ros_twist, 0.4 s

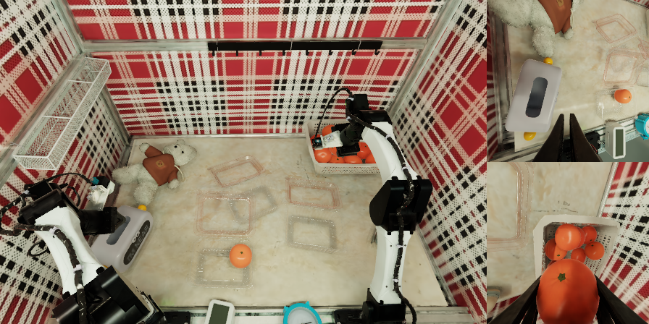R 533 -291 186, 44 2 -90, 89 13 44, 65. L 229 402 210, 45 -28 -85, -7 -96 27, 10. Camera -120 55 890, 64 0 -77, -1 -100 0

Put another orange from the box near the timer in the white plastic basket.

right_twist: {linear: {x: 0.055, y: -0.091, z: -0.043}, angular: {x: 0.03, y: -0.09, z: -0.24}}
right_gripper: {position: 0.041}
left_twist: {linear: {x: 0.000, y: 0.000, z: 0.000}, angular: {x: 0.00, y: 0.00, z: 0.00}}
left_gripper: {position: 0.010}
